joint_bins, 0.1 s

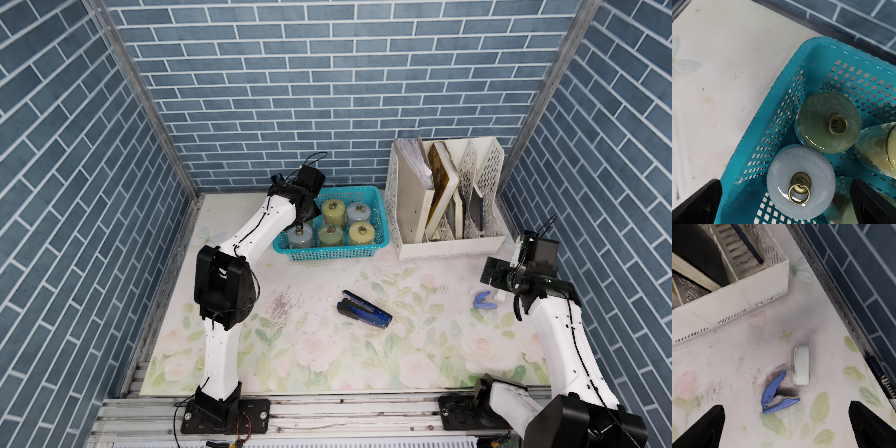R joints -17 60 47 -37 5 3, 280 -403 160, 58 -26 -78, -38 -92 2, 90. L joints -24 120 113 -58 -28 -49, 485 172 167, 52 29 -80, 51 -86 2, 90. Camera -125 29 883, 63 1 -78, -1 -100 -2

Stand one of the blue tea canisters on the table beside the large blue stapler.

125 131 134 120 127 127 255 128 135 139 121 129 124 255
